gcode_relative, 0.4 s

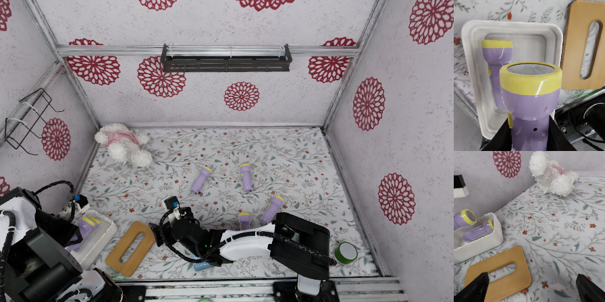R 207 146 135, 62 70 -36, 66 -71 -24, 89. L 158 432 111, 6 -18 -98, -45 -88 13, 36. Camera -139 -42 887, 64 -2 -77, -3 -100 1

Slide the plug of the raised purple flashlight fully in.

T1 G91 G1 X0.0 Y0.0 Z0.0 A0.0 B0.0 C0.0 S90.0
T2 G91 G1 X0.2 Y-0.2 Z-0.6 A-0.2 B-0.2 C-0.1 S18.2
